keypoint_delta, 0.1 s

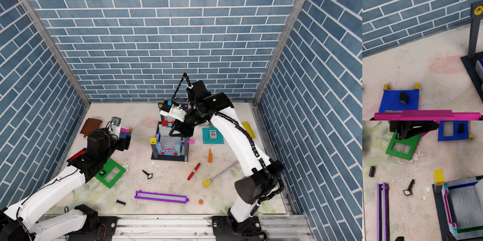R -40 565 405, -69 72 6, 21 12 97, 37. L -288 659 467, 11 40 91, 95 22 -21, 81. Camera 875, -1 78 63, 100 2 0

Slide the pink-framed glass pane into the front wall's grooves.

R497495501498499501500496510 L514488498465467517543482499
